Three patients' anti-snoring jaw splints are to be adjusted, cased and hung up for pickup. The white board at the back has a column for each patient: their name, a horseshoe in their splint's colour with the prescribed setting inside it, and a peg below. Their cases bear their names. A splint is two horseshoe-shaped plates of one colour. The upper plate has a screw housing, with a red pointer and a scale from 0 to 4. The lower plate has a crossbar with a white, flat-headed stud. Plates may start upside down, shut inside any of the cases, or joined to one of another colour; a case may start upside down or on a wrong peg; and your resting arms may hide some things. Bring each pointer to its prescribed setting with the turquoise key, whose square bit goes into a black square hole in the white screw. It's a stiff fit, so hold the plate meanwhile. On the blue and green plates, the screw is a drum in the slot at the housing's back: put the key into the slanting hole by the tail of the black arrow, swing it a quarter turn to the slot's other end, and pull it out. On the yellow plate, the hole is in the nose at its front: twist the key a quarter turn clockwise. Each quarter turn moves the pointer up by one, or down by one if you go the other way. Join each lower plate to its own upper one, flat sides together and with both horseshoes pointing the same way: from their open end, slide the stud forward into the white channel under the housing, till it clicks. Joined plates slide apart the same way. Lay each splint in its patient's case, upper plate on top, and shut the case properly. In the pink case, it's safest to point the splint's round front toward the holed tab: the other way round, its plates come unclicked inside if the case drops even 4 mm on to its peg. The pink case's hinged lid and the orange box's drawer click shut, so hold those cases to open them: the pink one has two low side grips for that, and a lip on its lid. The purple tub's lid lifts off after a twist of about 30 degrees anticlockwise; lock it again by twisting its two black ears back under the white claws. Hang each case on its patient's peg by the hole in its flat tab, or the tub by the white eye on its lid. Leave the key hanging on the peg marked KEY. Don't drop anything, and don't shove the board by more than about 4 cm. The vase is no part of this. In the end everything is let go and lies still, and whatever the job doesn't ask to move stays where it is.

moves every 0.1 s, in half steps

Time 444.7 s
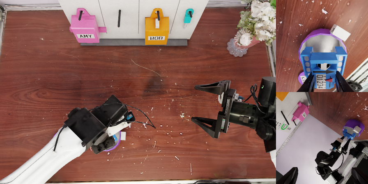C576 R542655280412540527501557418090 L473691259501600498547498412033

hold
L498500501
hold
L498502500
L498504500
L499508498
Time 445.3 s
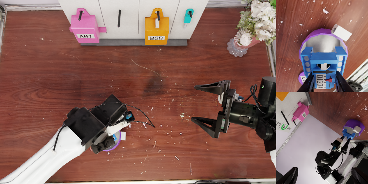C576 R542655280412540527501557418090 L473691259501600498548498412033

L499510498
L500518498
L500524500
L502534500
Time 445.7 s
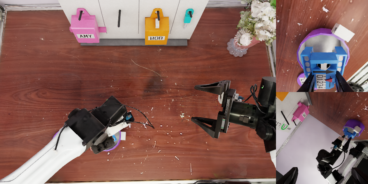C576 R542655280412540527501557418090 L472694258500600498548498412033

L501540502
L503542503
L505536505
L507530506
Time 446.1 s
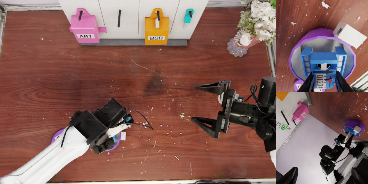C576 R542655280412540527501557418090 L472700258500600497548498412033

L507518506
L505516505
L503516503
L503520503
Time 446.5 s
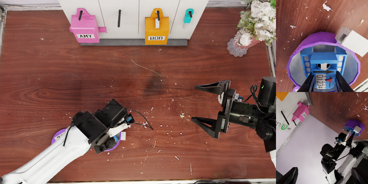C576 R542655280412540527501557418090 L473703259501600498548498412033

L502520500
L502516500
L502512500
L502508500
